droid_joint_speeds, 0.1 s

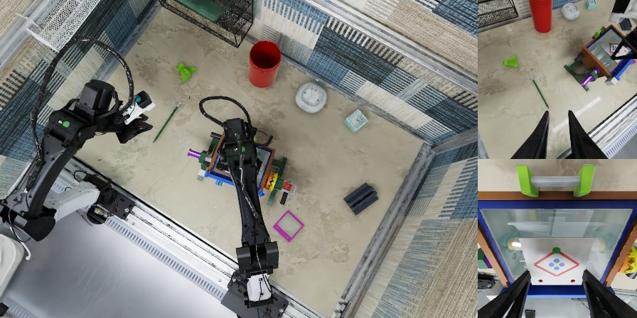R joints 41 119 116 -86 1 29, 306 -42 155, 1 1 -100, 21 -98 0, 75. L joints 3 64 68 -64 24 24, 263 248 243, 47 -38 -79, -50 -86 12, 27. Camera 163 -126 1189, 16 9 -98, 53 -85 0

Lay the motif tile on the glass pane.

[0.00, -0.03, -0.13, 0.09, 0.00, 0.00, 0.63, 0.00, 0.00, 0.00, 0.00, 0.00, 0.00, 0.71]
